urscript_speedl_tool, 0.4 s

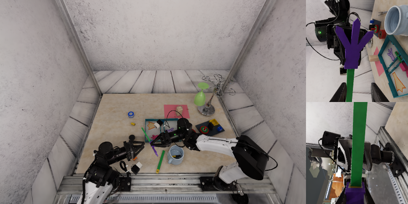R 1 652 289, -94 8 -32, 1 98 19, 23. L -58 659 284, 89 12 44, -10 99 -6, 33. Camera 886, 0 74 67, 100 0 0

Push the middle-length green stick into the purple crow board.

speedl(in_tool([0.026, 0.003, 0.023, -0.42, -0.34, -0.39]), a=5) # right
rq_move(255) # right
speedl(in_tool([-0.001, 0.016, 0.022, -0.15, -0.02, -0.50]), a=5) # left
rq_move(138) # left
